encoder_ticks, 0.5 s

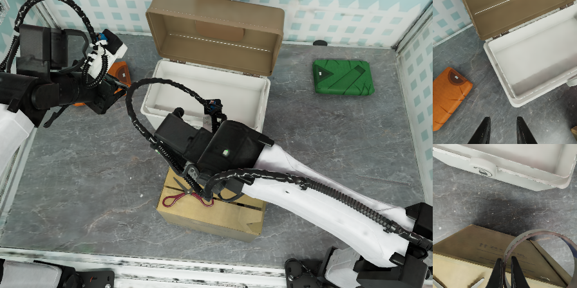R joints 59 95 96 -78 19 54, 227 -44 224, 38 -1 -93, 2 -100 2, 5. L joints -13 91 87 -46 18 23, 404 160 246, 51 -43 -74, -66 -75 -2, 29. Camera 19 -34 807, 39 -2 -92, -4 -100 1
2717,3134,3142,1158,2261,2665,5,1900,3087,3032,1525,2252,2312,29

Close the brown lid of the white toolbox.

2901,3010,3055,1090,2309,2804,0,1801,3339,3330,1589,2017,2016,32
